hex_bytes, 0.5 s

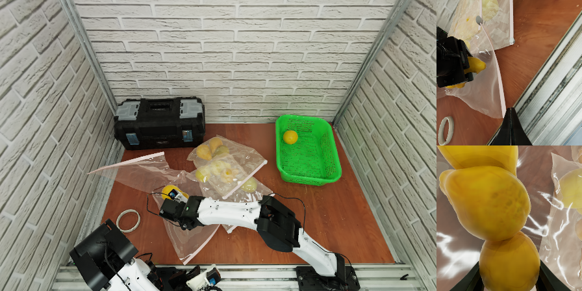R -89 848 360, -2 85 53, 67 -38 63, 56. L -68 811 143, 26 62 74, 56 53 -64, 0. Camera 883, 0 78 63, 100 0 0

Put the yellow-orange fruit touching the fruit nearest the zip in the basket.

7FF8018008008008008CE800800800800800800FFF
